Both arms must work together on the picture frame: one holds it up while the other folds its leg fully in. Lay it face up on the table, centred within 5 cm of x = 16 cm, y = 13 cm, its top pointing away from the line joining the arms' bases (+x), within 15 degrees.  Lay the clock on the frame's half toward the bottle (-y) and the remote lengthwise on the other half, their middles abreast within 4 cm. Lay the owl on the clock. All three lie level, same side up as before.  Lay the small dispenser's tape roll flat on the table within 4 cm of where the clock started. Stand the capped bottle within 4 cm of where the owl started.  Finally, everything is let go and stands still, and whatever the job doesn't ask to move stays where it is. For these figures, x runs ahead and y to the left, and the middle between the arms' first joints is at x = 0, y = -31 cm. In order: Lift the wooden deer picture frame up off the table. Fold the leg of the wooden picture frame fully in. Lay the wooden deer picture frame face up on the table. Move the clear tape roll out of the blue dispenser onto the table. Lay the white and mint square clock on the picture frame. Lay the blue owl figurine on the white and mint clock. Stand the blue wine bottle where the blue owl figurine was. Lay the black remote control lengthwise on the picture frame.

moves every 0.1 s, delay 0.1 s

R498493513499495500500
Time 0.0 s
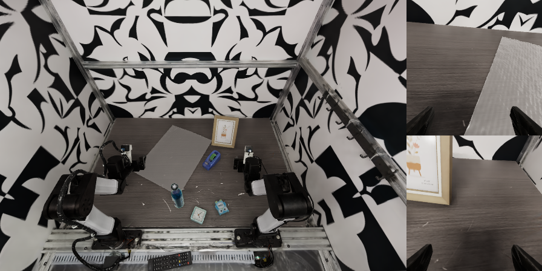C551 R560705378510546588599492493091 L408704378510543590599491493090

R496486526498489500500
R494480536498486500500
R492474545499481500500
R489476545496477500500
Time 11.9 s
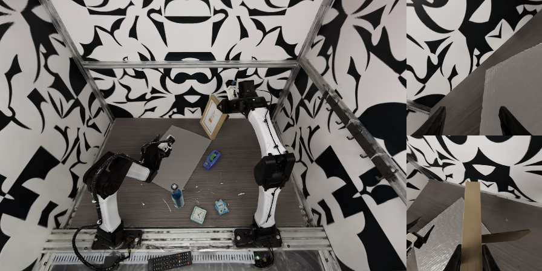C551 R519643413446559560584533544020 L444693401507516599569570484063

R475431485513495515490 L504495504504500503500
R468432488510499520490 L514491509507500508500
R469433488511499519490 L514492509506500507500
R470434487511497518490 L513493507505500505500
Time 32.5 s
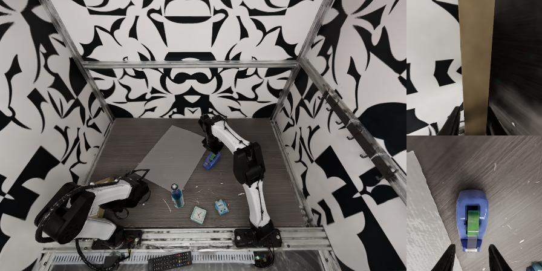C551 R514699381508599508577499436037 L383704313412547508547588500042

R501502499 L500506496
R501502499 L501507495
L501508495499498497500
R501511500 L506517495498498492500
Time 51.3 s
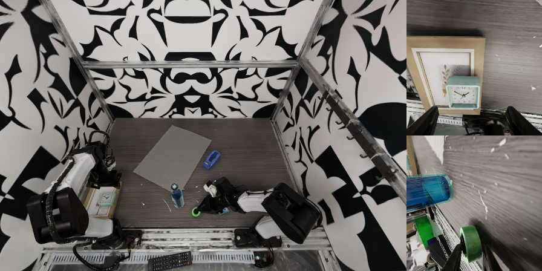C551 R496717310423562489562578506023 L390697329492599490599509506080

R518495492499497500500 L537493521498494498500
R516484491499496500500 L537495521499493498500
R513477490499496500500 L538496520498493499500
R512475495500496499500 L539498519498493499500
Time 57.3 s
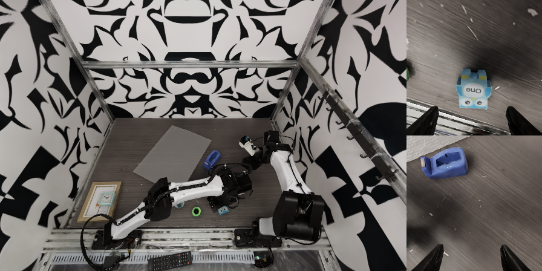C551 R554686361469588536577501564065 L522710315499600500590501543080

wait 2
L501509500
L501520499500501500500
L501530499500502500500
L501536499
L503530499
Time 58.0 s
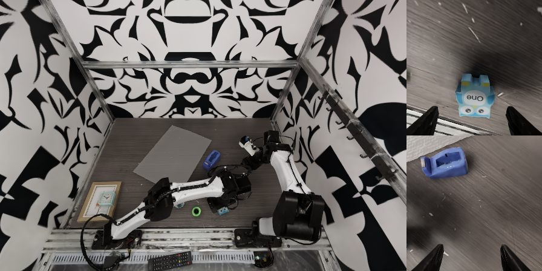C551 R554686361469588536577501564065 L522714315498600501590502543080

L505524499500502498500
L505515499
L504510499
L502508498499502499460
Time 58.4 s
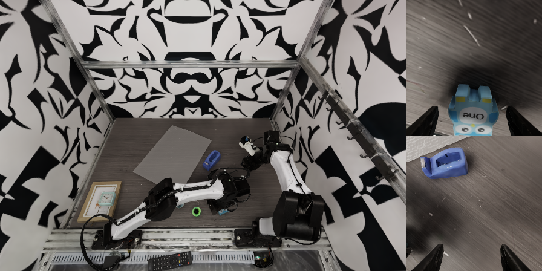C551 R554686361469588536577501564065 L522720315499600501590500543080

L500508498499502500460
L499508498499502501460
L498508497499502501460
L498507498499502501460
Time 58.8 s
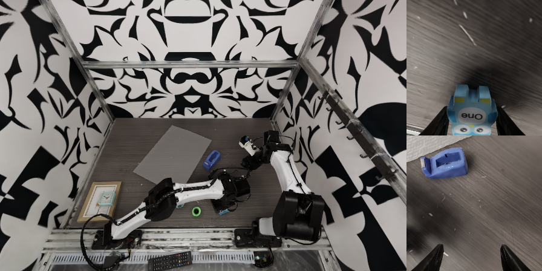C551 R554686361469588537577501564065 L523720315500600501590499543052

L498507498499501501460
L496493500
L494478502
L486469510499502502490
L480460519498503502490
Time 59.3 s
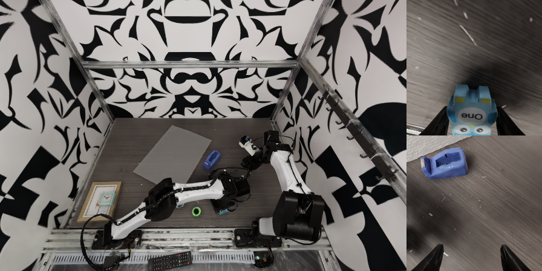C551 R554686361469588537577501564065 L523720315499600501591500542052

L482462519
L477461527499502499490
L474461529499502498490
L471460530500503498490
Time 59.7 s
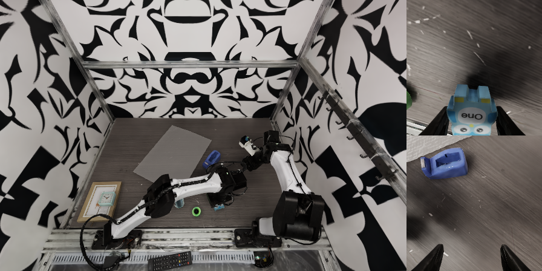C551 R554686361469588537577501564065 L517716320494600499592506539052

L467463531499504498490
L464467531499504499490
L462470530499505499490
R489502494498503499493 L462470528499505499490
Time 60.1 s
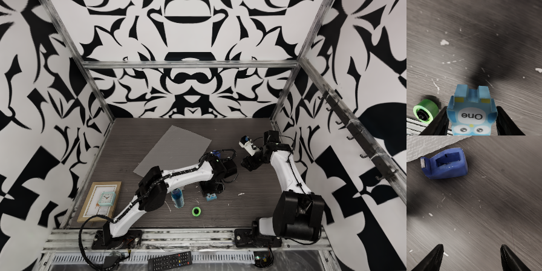C551 R554686361469588537577501564065 L507711330493600497593507537052

R477503489496507498493 L462470527500505498490
R469504484495510497500 L462469526500505498490
R469506479494514497492 L460470525500505497490
R474509478493517496492 L460471525501505497490
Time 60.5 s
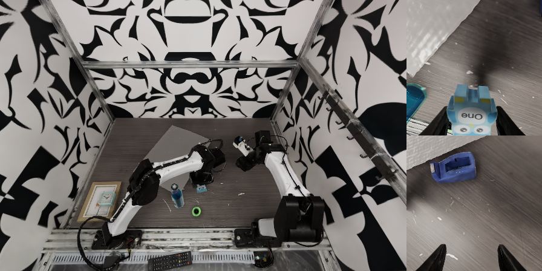C551 R546686359470589535578502563057 L495708339491600495594510534052

R477511478493519496500 L459472524501505498490
R478513478494519496493 L460472523501505497490
R480513477495520496493 L459473521502505497490
R481512477496520496500 L456474519502505498490
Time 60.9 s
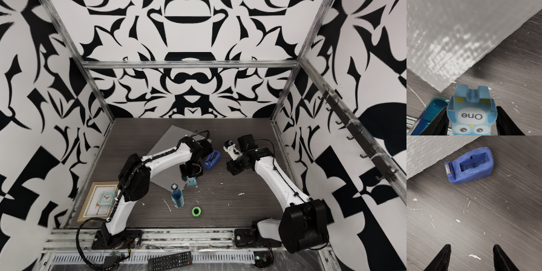C551 R534688352476592532584503554046 L482705346491599493594510531052

R482511478497520496493 L456473518502505497490
R483512477497520496493 L456474518503505497490
R485513477498520496500 L455475516503505497490
R486514475498520496493 L455476513503506497490
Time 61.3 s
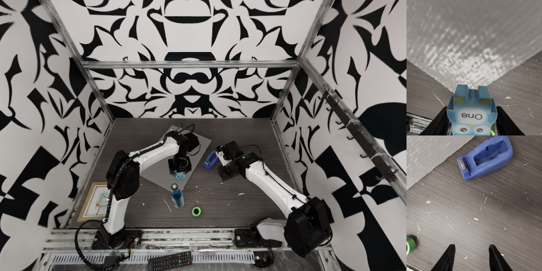C551 R525690346481593531589503545038 L470702350491599491595511529052

R487515475499520496493 L455477512503506497490
R489515475499519495500 L455477511503506497490
R491517474499519495500 L454478508504505498490
R492519474499519494500 L454479506504505498490
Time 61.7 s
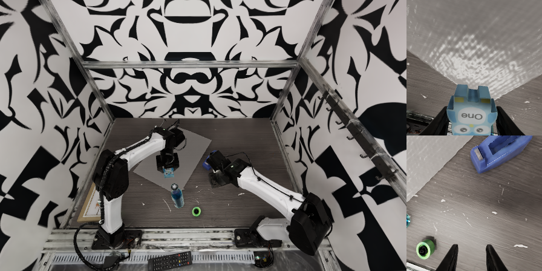C551 R515692336485594531594504534031 L454700353492599490596510525052

R493520473499519494500 L454479503504505498490
R494520474500519494500 L454480502504506498490
R495519474502520494500 L453481500504506498490
R495518475503519494500 L454482498504506498490
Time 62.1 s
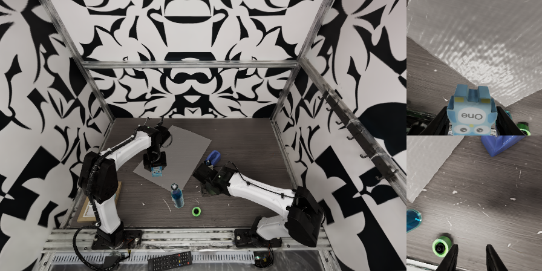C551 R508695328489595530597504524031 L441698353492599489597510523052

R494518476504519494500 L454483495504506498490
R493517478505519495500 L455484492504506498490
R490515480506519496500 L455484490504506498490
R492509488506516498500 L457485488504506498490
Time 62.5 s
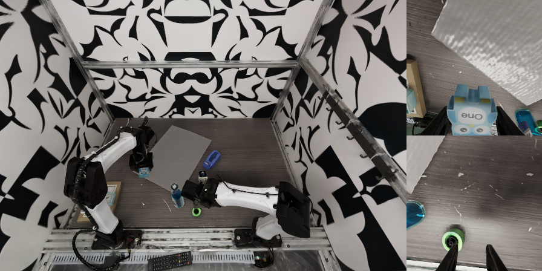C551 R501702316497595530599500511031 L425696350493599488598509519052

R496504496507513499500 L457486486505506499490
R500502501507511498500 L458487484504506499490
R500502501507509498500 L460488481505506499490
R499502501506507497500 L461489480505506500490
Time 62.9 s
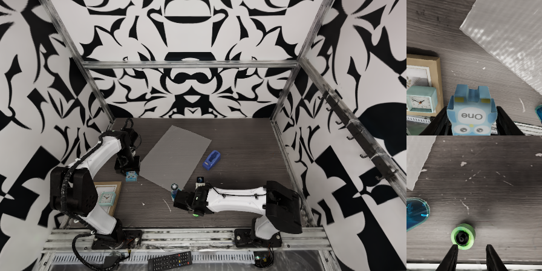C551 R497705312499595531600501501031 L411695345495599488598507516052

R500502501506506497500 L462491477504506500490
R500502501506505497500 L464491475504506500490
R501502501506505497500 L465493474504506500490
R502502501506504497500 L467494472504507500490
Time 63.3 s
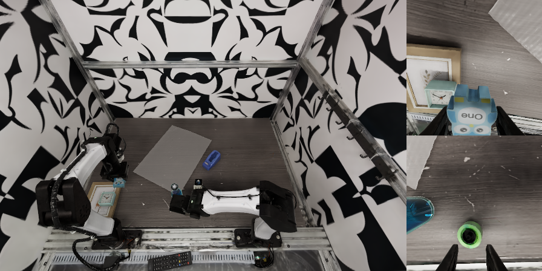C551 R494706310500595532600501497031 L400694336495599488599506514052

R502501502506504497500 L469500472504507501490
R502501503506504497500 L473505475504507501490
R502501504506503497500 L477507479504506501490
R505500505506503496500 L484502489505505501490
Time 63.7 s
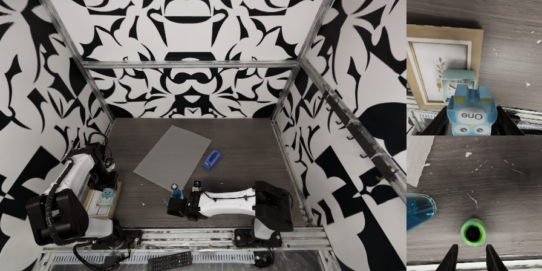C551 R492707309501595532600501494031 L391697325496599487599506510052

R506500505506502496500 L489504496506504502490
R506499505506502496500 L492506500506503502490
R506499505506501496500 L493509500505502502490
R507499505506501496500 L492507501505501502490
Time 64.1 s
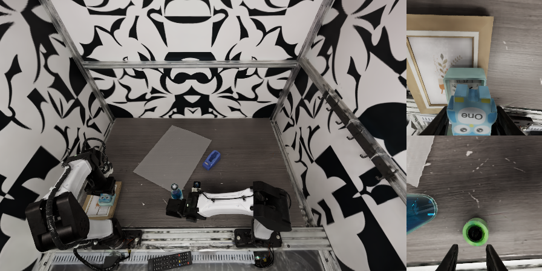C551 R492708309501595533600502493031 L388700322496599487600505507052

R507499506506501496500 L493504502506500502490
R507499506506501496500 L493503502506500502490
R507499506506501496500 L494502502505500502490
R506499505505501497500 L494502502505500502490
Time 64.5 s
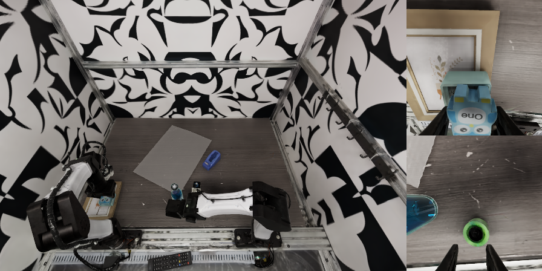C551 R492708309501594534600501492031 L387704321495599487600505505052

R505499503504501497500 L494504501505499502490
R505500502502500498500 L494504501504499501490
R504500500 L495503501503498501490
R502500500 L495503500502498501490
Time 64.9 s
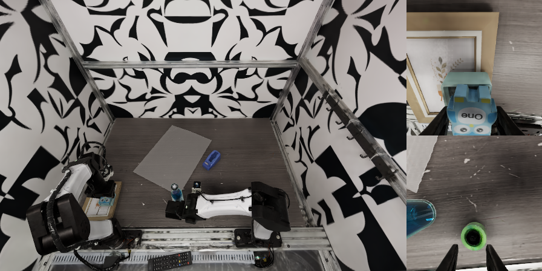C551 R492707310503593538600500492031 L387705321495599490600506504052

R502501499 L495503500502498501490
L495503500502498501490
L495503500502498501490
L495503500502498501490
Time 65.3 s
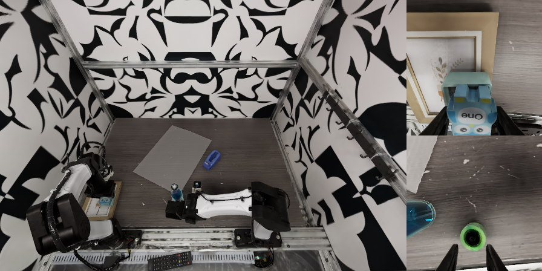C551 R493707310504592538600499492031 L387705321495599490600505504052

L495503500502497501490
R499511500 L495501500502497501490
R496521501 L495500500502497501490
R496519501 L495500500502497501522
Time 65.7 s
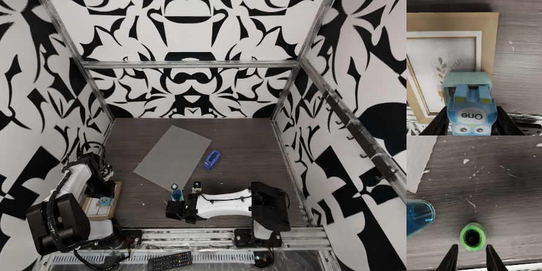C551 R493707310504592538600499492031 L387705321495599490600505504052

R496514501 L495500500502497501522
R496506501 L495500501502498502520
R497504501 L496498502502498502500
R499504501 L497497502
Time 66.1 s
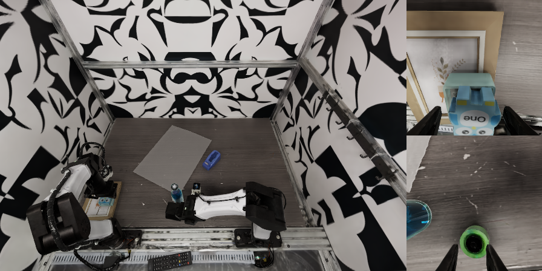C551 R492711310504592538600499492031 L386705320495599490600506505073

R500504500 L498497501
R501505500 L499497501
R502506500 L499497501
R503506500 L500498501
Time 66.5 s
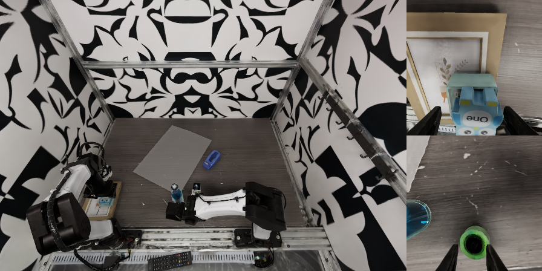C551 R492712310504592538600499492031 L385705321494599491600507505073

R504506499
R503506499 L503484500500501500500
R502505499 L505470499
R501504500 L506463499500503500500
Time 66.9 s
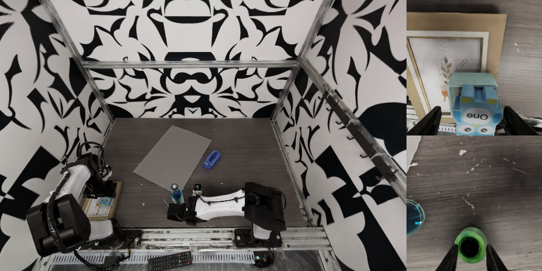C551 R494714310504592538600499492031 L385703321494599491600507506073

R500503500 L517464494499507500500
R500504500 L530470486496511499500
R500503500 L529479485495510499500
R500503500 L531486482495511499500
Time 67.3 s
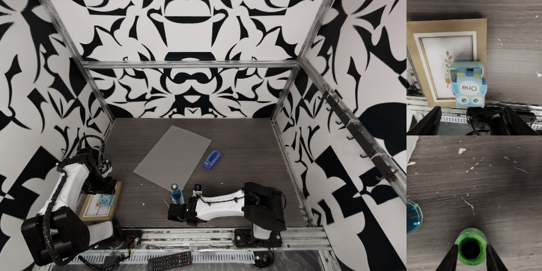C551 R494715310504592538600499492031 L390693321492600494600508499073

L533492481495513500500
L536496480495514500500
R500499500 L538501475494515499500
R501497500 L537505471493515499500
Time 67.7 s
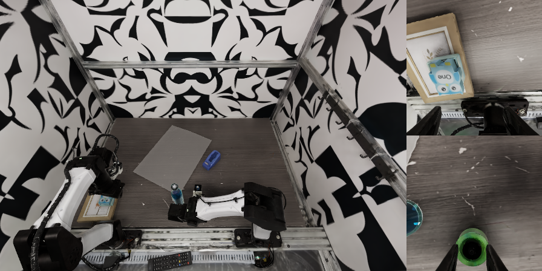C551 R493715310503592538600500492031 L401690317491599495598509482073

R501496500 L534505472493514499500
R500494500 L533506470494514499500
R500492500 L533507469494515499500
R499491500 L528508471495513498500
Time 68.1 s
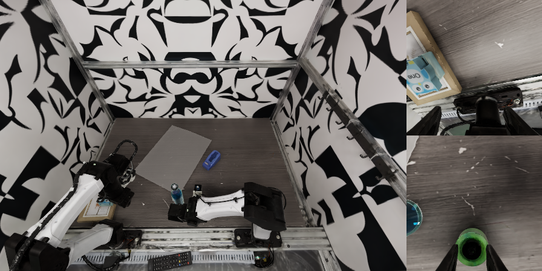C551 R494715310504592538600499492031 L412691310489599494592509463073

R501478499500497501500 L528508469495513498500
R501465499501494502500 L528509467495514497500
R500462500501494503500 L524507470495512498500
R500460501502490505506 L523508469494513497500
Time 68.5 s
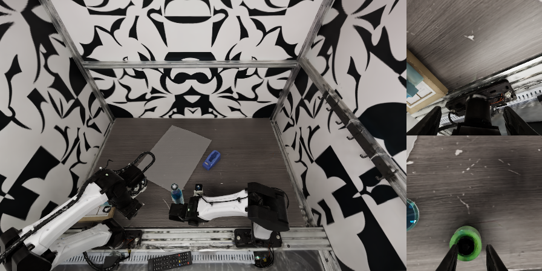C551 R495712310504592538600498495031 L422694302489599496583506444073

R503463501503486505506 L524508467495514497500
R504471500503487503500 L520508471495512498500
R505474501505484503506 L523508471496512496500
R505477503506482502506 L526509472497512496500
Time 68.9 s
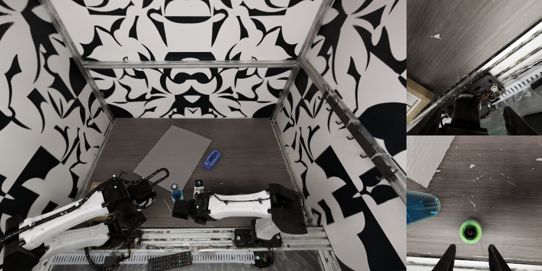C551 R495701310494592540600504506038 L429696294491599495571503430073

R504481503505484502500 L524508474497513496500
R497476505506483505507 L528509474497512496500
R493475506507482506507 L531510474498512496500
R493477506507484506500 L531511474498513497500
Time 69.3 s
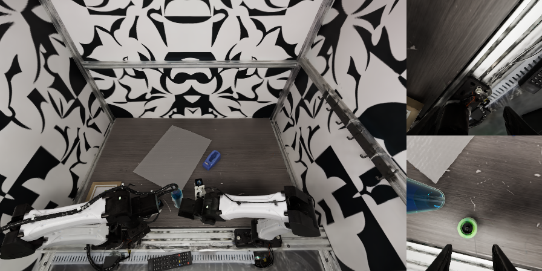C551 R497696310486590541597504523047 L437697286495600496559500419073

R491475506507484507507 L533512473498512496500
R489475506507483507507 L536511473499512495500
R489475506507483507500 L538510472500513494500
R487474505507483508506 L540510470500513493500
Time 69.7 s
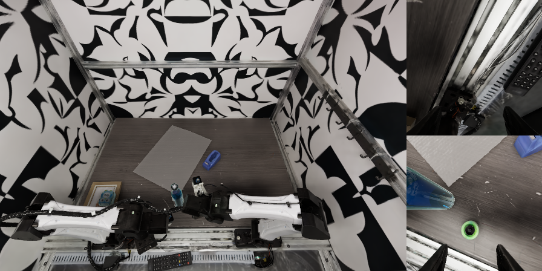C551 R496691311477587543593506537055 L444701279495600497546500411073

R486474503507482508506 L542508470501512492500
R485474501507482509500 L543508469501513492500
R484470501508480510500 L538507473501511493500
R482465501509478511500 L533506477501509493500
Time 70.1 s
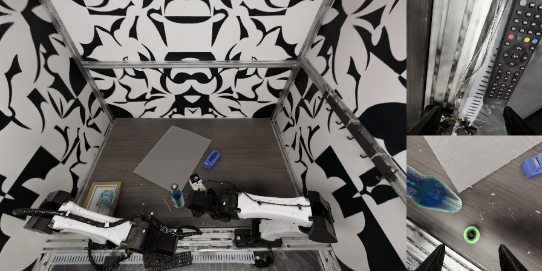C551 R494685313465582545584507553061 L455705269498600498530499405073

R479461501511476511500 L527505481502507494500
R476460501512474512500 L524504482502507495500
R474460500512475512500 L521503485502506496500
R474460500511477512500 L517503488501505496500
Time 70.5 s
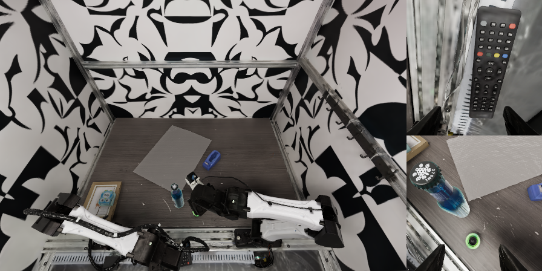C551 R491678314452576544571505570061 L462708263502600499522499403073

R475462499510480512500 L514502491501504497500
R479467498507485511500 L511501494501503498500
R480466498507488512500 L509500495501502498500
R481464499507489512500 L508500495
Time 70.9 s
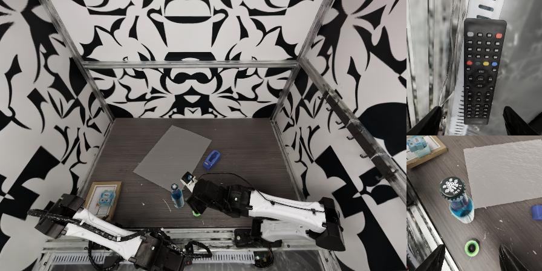C551 R488674314444573540559501581061 L464709262504600500520499402073

R481463500506490513500 L507500495
R481462501506491513500 L506500495
R481462500506491513500 L506500495501503499500
R482462500506491513500 L506500495501503500500
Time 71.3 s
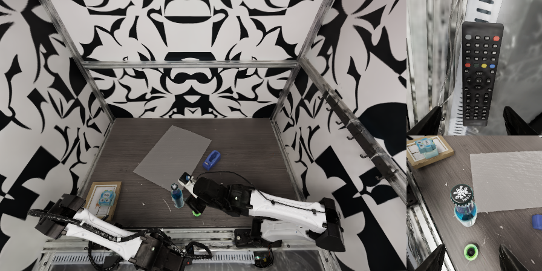C551 R486672314440570538553498585061 L465709261505600500520499402073

R482463500505491513500 L506500495
R484466500504493512500 L506500496
R486467500503495512500 L505500496
R487469499503496512500 L504500496
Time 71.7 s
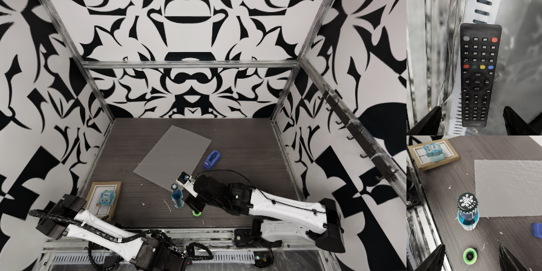C551 R484670314437568537548497588061 L466709261505600500519499402073

R488471500502497511500 L504500496
R488471500502498511500 L504500497
R489472500502498511500 L503500499
R490475500502498510500
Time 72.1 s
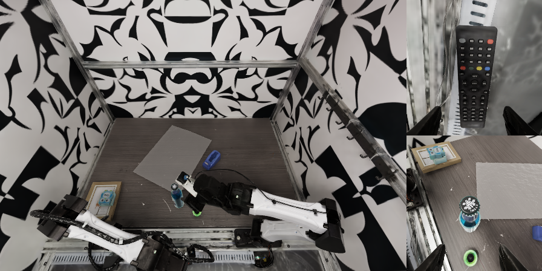C551 R483668314435566536546497589061 L466709260505600500518499402073

R494482500501499507500
R497491500501499504500
R499498500
hold
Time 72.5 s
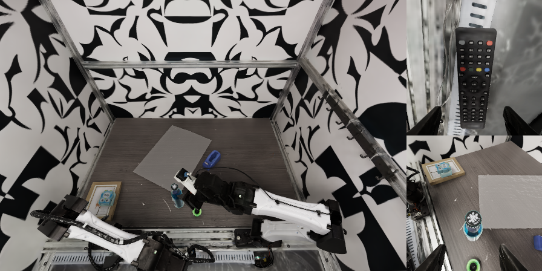C551 R481662314429560536545500589061 L467709260505600501518500402073

R501503500
R502504500
R502504500
R502504500
R502504499
R501504499
R501504500
R501505500
R501504500
R501504500
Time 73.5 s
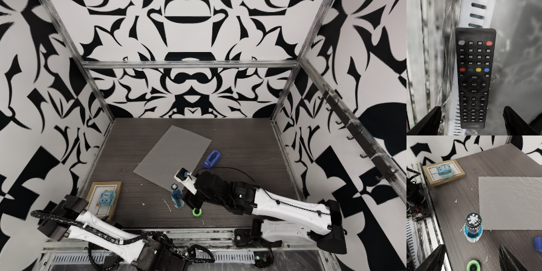C551 R481662314428559536545500589061 L467709260505600501517500402073

R501503500
R501503500
R501503500
hold
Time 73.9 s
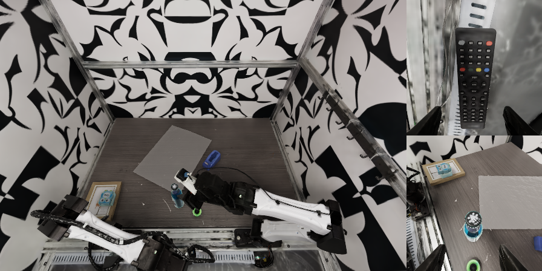C551 R481662314429560536545500589061 L467709260505600501517500402073

hold
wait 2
R493512505 L500511500
R485524509 L501523500500501500500
R485522509 L499522500
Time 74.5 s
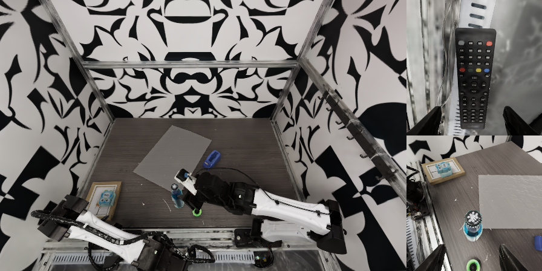C551 R481663314429560536545500589061 L467709260505600501517500402073

R481520510 L497523501
R480512510501500504500 L498519501
R478511510501500505500 L498519501500502500500
R483508507500499504500 L497515501
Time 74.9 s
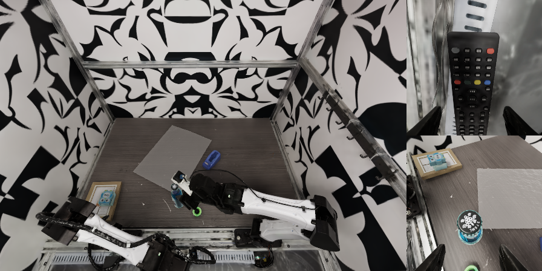C551 R477674318432563537546499589061 L468715260506600500517499401073

R485505506501499504500 L496512501
R486503506501499505500 L495509501
R486506505501499504500 L494509502
R488507505 L493509502
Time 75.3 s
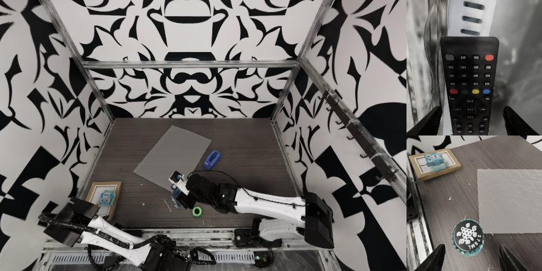C551 R474677319431562537546499589061 L469717259507600500516499401073

R489505504 L492509503
R489503504500499503500 L492509503
R489504504 L492508503
R490506504 L492508503
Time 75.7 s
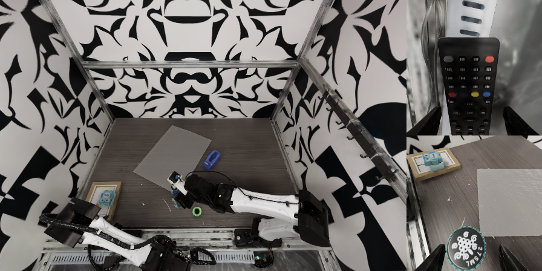C551 R472679320431562537546499589061 L469718259507600500516499401073

R492504502 L492508503
R494502501 L491507503
R494499501 L491507503
R495499500 L491506503
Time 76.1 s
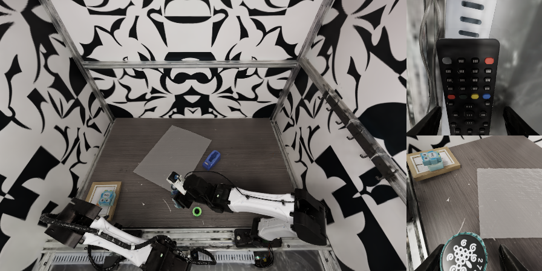C551 R471681321431562537547499589061 L469719259507600500515499401073

R495500500 L493505502
R495500500 L496503501
R496501500 L498501500
R498500500
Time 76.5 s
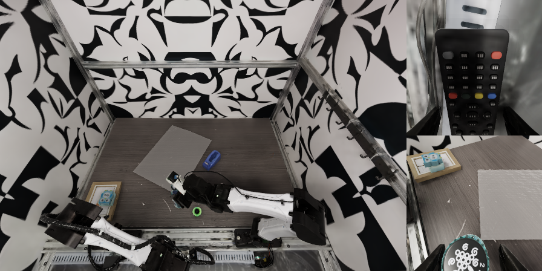C551 R470681321430561537546500589061 L468720260506600501515500401073

hold
hold
hold
hold
